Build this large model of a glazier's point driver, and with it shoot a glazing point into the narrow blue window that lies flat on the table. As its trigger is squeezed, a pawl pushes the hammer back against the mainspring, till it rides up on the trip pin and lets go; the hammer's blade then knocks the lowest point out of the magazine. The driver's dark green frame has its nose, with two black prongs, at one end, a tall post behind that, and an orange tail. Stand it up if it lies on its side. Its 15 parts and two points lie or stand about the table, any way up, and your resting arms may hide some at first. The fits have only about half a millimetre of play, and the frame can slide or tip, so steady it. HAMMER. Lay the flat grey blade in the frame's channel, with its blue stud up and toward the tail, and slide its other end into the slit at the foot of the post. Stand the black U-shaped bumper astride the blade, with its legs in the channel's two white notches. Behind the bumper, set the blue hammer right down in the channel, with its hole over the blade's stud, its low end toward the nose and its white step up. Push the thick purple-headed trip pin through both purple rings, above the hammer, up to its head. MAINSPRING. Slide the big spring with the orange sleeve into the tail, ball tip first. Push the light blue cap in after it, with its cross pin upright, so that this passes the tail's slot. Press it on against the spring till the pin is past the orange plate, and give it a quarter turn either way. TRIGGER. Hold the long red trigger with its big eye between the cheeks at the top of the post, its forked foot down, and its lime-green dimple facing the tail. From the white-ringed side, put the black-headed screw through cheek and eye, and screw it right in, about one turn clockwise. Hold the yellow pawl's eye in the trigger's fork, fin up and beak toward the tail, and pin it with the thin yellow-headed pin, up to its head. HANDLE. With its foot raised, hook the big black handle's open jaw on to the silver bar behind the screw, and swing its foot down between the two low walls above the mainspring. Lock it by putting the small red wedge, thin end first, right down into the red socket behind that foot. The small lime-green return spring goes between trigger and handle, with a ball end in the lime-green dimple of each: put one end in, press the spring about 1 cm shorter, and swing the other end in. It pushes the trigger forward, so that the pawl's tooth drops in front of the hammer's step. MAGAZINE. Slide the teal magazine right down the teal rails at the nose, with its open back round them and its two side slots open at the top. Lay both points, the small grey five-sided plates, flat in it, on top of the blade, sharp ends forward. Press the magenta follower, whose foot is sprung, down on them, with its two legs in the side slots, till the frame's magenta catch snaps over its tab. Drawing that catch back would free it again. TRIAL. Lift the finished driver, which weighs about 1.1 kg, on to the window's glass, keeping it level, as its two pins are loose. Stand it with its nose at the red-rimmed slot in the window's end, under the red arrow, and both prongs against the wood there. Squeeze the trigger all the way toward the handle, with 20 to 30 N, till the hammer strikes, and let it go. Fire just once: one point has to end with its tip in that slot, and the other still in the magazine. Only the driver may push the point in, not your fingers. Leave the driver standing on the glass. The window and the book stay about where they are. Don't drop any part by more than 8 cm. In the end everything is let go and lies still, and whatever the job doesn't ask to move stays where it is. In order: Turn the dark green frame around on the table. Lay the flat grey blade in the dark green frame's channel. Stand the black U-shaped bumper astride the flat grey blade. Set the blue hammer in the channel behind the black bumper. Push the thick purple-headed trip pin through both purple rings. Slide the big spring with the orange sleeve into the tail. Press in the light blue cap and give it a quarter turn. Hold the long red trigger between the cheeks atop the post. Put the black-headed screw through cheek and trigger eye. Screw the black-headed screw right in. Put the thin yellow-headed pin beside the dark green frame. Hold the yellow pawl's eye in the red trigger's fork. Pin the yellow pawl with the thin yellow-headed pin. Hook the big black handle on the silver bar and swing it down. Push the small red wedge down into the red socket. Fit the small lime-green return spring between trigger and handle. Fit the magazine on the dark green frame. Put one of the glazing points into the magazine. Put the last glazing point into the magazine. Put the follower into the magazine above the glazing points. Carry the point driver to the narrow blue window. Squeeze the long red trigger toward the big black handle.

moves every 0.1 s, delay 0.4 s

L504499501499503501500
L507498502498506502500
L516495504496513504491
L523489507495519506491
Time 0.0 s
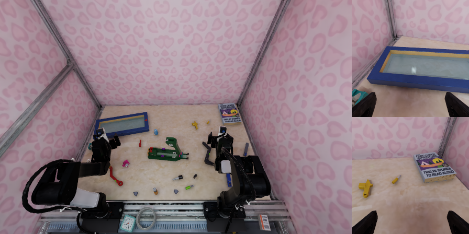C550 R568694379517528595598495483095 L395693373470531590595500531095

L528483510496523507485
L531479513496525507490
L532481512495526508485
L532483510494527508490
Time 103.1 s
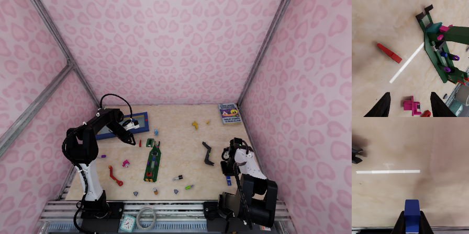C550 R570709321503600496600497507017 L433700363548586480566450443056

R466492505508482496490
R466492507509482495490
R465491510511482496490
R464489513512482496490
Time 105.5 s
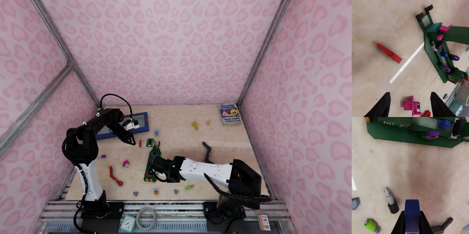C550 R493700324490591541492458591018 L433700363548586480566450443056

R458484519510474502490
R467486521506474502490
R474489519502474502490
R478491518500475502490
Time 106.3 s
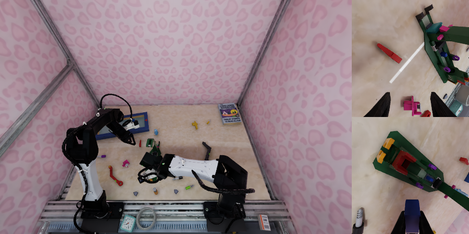C550 R477699328475589538447455572018 L433700363548586480566450443056

R474491511503481503490
R474492510505482502490
R474492510506483501490
R475492511507484501490
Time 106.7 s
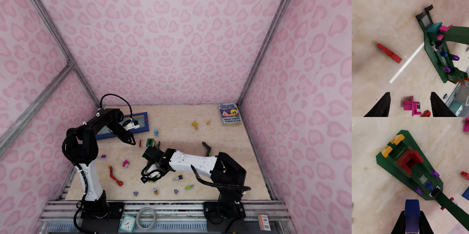C550 R475700330471591529432459561018 L433700363548586480566450443056

R477493513505486500490
R480494513504487499490
R482495512501488498490
R485497509500488497490
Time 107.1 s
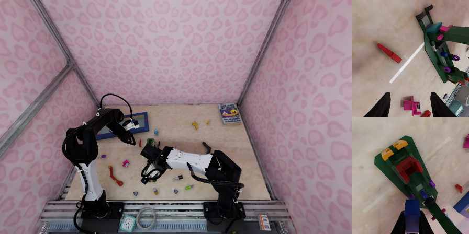C550 R471701331470592526422461548018 L433700363548586480566450443056

R488498508499490497490
R490498508498491497490
R491498507498493497490
R491497508498494498490
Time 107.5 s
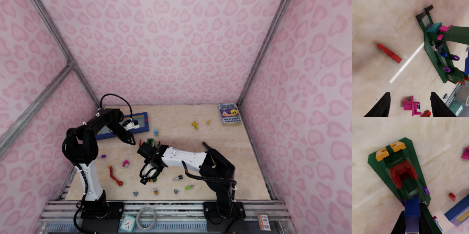C550 R467702332471593523415464538018 L433700363548586480566450443056

R492498507498494498490
R493498507498494498490
R493498507498495498490
R492498507498495498490
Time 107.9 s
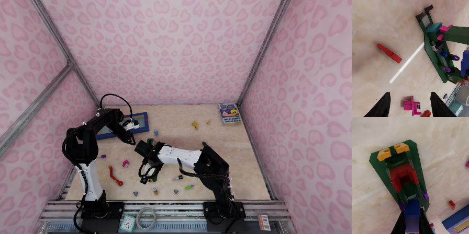C550 R466703332475595518410470532018 L433700363548586480566450443056

R492498507499495498490
R493499507499495498490
R494500506499495497490
R494500505499494497490
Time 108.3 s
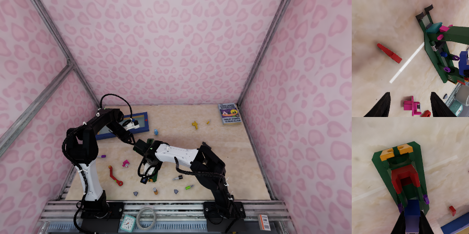C550 R466704332478596515408475528018 L433700363548586480566450443056

R494501505499494497490
R495501505500495497490
R495501505500495496490
R496501506500495496490
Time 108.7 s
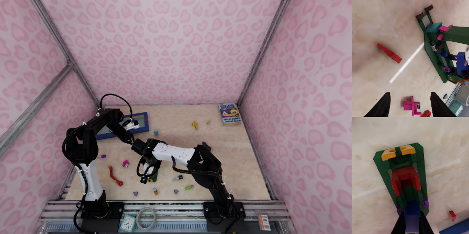C550 R465705333482598512405480524018 L433700363548586480566450443056

R496501507501495496490
R498501507501495495490
R498502507501495495490
R498502509502496495490
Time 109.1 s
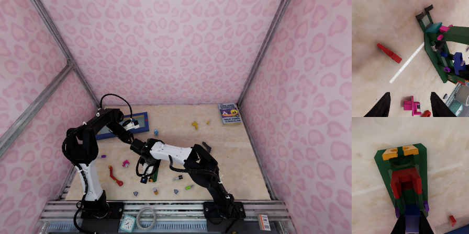C550 R464707333486598510403484520018 L433700363548586480566450443056

R499502508502496494490
R500502508502495494490
R499502507502495494490
R500502506501495494490
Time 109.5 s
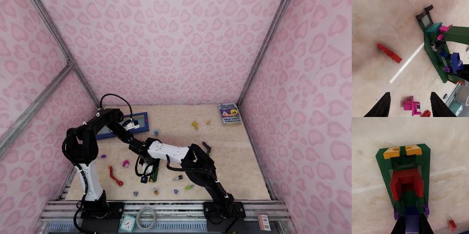C550 R464708333490599509402488516018 L433700363548586480566450443056

R500502505501495494490
R500502505501496495490
R500500505502497496490
R500499505502498497490
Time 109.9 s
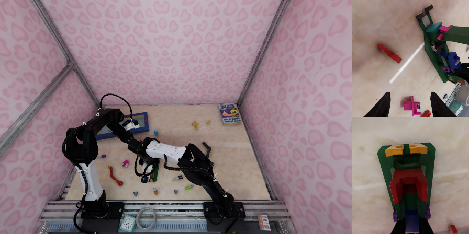C550 R464709334494600508401493512018 L433700363548586480566450443056

R499499505
R498499505
R499499505
R500500503
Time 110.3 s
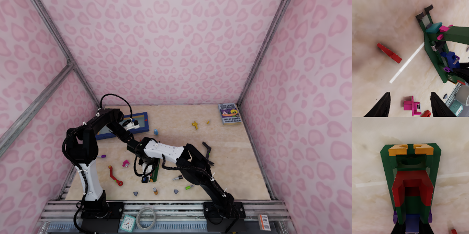C550 R465710334497600507401497509018 L433700363548586480566450443056

hold
hold
hold
hold
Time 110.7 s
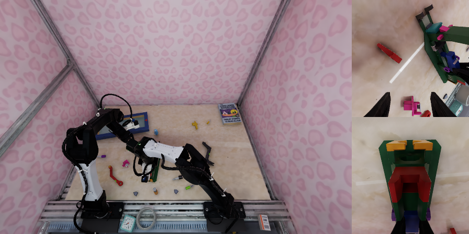C550 R464710335498600509400497508018 L433700363548586480566450443056

R500502500
R500504500501499500490
R500504500
R500504500
R500504499
R501504499
R501504498
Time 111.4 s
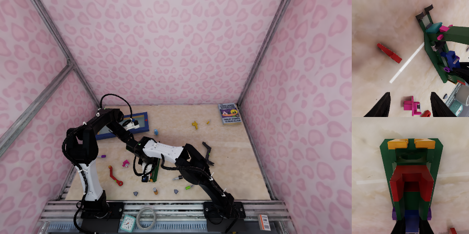C550 R464710335499600509400498508018 L433700363548586480566450443056

R501502499
hold
hold
hold
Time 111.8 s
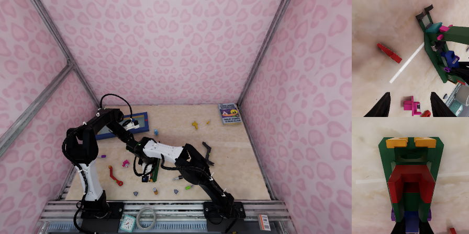C550 R465711335499600510400498507018 L433700363548586480566450443056

hold
hold
R500499501501500501490
hold
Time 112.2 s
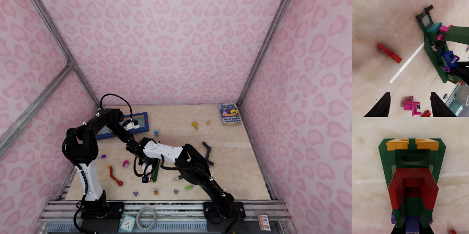C550 R464711335499600510400498507018 L433700363548586480566450443056

hold
R499496501
R499496501
R499496501
R500496501
R500496501
R500496500
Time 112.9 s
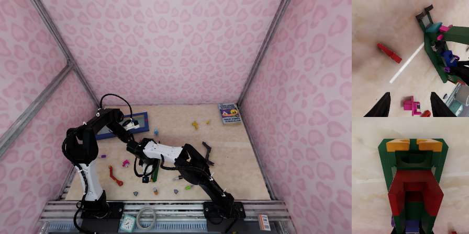C550 R465712335499599510400498507018 L433700363548586480566450443056

R500496500
R500496500
R500497500
hold
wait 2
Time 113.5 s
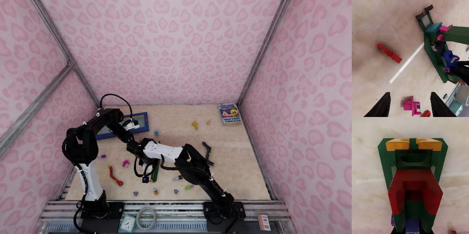C550 R465711335499599510400498507018 L433700363548586480566450443056

hold
R500502500
R500503500
R500504500
R499504500
R499503500
R499502500
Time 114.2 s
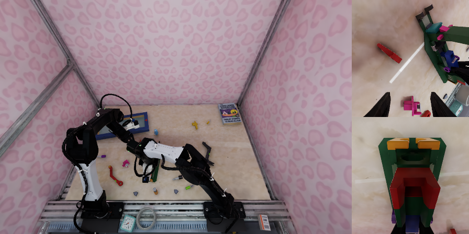C550 R465711335498599511400497507018 L433700363548586480566450443056

R500502500
R500502499
R500502499
hold
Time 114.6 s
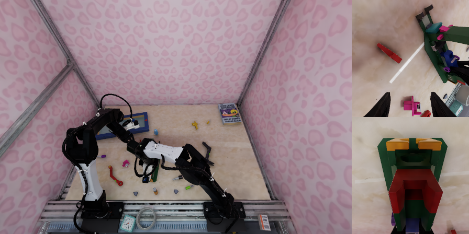C550 R465711335498599511400497507018 L433700363548586480566450443056

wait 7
R500503500
R501505500499501499490
R501507501
R500510501500501500490
R500511501
R501509501
R499505501
R500504501
R500504501
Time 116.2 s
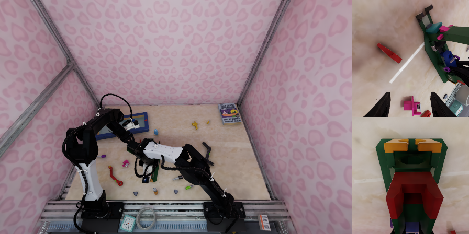C550 R465713335498599511400497507018 L433700363548586480566450443056

R500504501
R500504501
R500503501
R500503501
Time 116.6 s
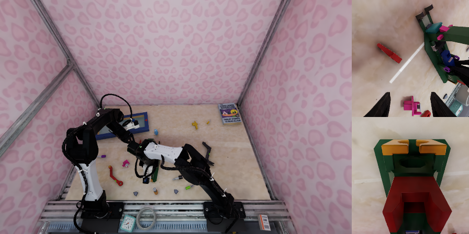C550 R464713335497599511400497507018 L433700363548586480566450443056

R500503501
R500503500
R500503500
R500503500
R500502500
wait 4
R500501500
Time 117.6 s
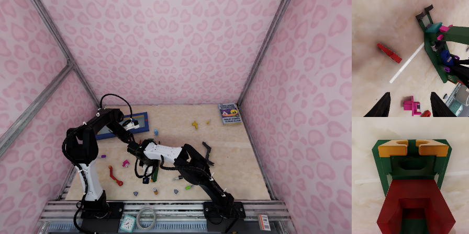C550 R464714335498599511400497508018 L433700363548586480566450443056

R500503500
R501504501
R501505502499500499490
R501505502
R500504501
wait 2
R500501501500499500514
R500501501500499500505
hold
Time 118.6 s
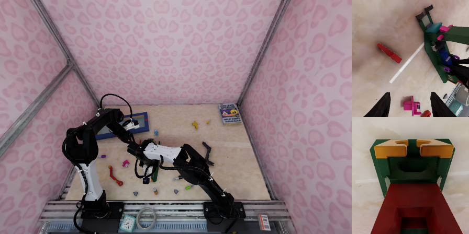C550 R465715335499599511400498508018 L433700363548586480566450443056

hold
hold
hold
hold
hold
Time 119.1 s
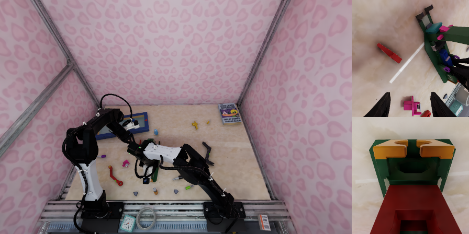C550 R465716335499599511400498507022 L433700363548586480566450443056

hold
hold
hold
R500494498 L494501498501503502500
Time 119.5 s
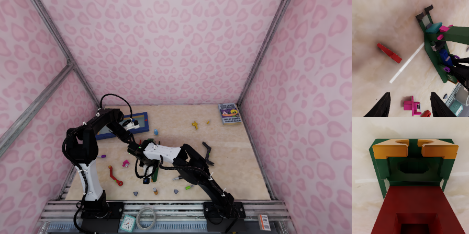C550 R465716335499599511400498507022 L433700363547586480566450443056

R499490496 L489502496502506504500
R499481495 L477504493504513508495
R499473494 L467506489506518512495
R501471495501501501500 L459507486507521514492
R504473494501502502500 L456507484508523515494
R505477494502503504500 L455504484509525516492
R505477494503504505500 L455501487511526516495
R505481494504505506500 L455502490512526517493
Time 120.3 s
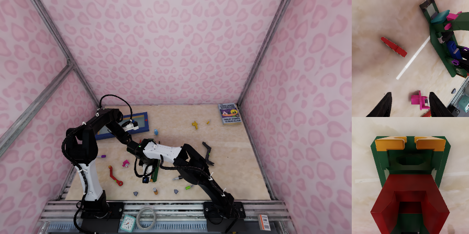C550 R464713336499599511400498507022 L428702362540589479562457435051

R503484495504505506500 L454503492512526517495
R502486496505505507500 L453504493511526517500
R500485496505505507500 L453504494511527517500
R500485496505505508500 L453504495512527518500
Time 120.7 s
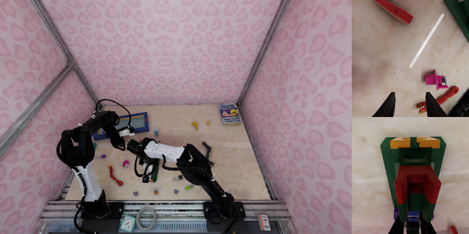C550 R466709335497599512400496509022 L415705356521595478550470419040

R499484497506505508500 L453503495512527518500
R500484497506505508500 L453502498512526518500
R499484497506505508500 L453502500512526518500
R499484498506505508500 L459501503511522516500
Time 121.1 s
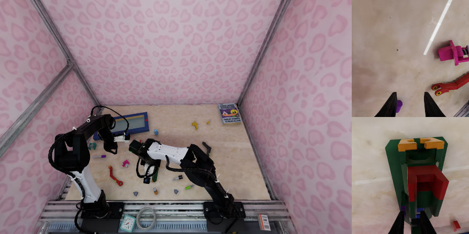C550 R467708334494599515401492513022 L403707352502598482532483407038

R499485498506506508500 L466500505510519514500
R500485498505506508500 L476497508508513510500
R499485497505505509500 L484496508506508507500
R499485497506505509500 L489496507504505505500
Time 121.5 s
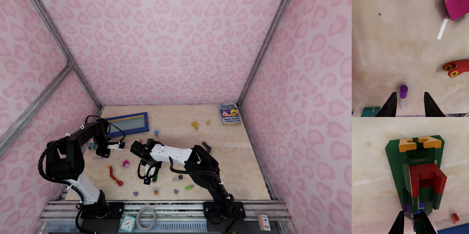C550 R468707334491598518402488515022 L393709349489599491515493401038

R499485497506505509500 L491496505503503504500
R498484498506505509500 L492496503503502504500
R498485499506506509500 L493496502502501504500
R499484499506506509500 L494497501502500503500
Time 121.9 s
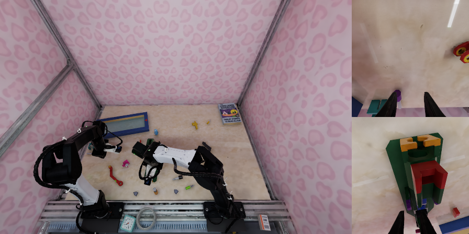C550 R470705333487597522403483519022 L387710350481598498502499400038

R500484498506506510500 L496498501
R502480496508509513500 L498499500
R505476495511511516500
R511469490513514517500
